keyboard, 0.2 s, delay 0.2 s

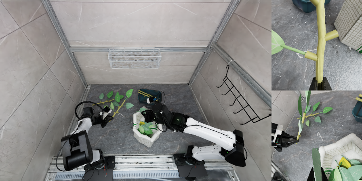R 58 646 363, -60 57 56, 80 45 40, 6. L -185 796 402, 71 56 44, 57 -8 -81, 9. Camera 902, 1 76 65, 100 -1 0

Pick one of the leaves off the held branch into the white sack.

R> d5 f19 s1 k4 q3 l5 x6 L> a1 f1 w1 x9
